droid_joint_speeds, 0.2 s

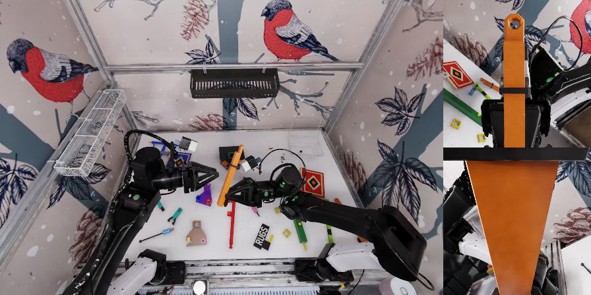R joints 45 77 39 47 -54 46, 162 43 311, -16 98 11, 76 19 -63, 17. L joints -16 53 55 -14 63 -28, 199 88 376, 18 -98 -10, -76 -20 62, 31. Camera -126 65 876, 65 -1 -76, -2 -100 -1

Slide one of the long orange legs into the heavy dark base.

[0.00, -0.01, -0.01, 0.00, 0.00, 0.00, 1.00, 0.00, 0.00, 0.00, -0.01, 0.00, 0.00, 0.65]
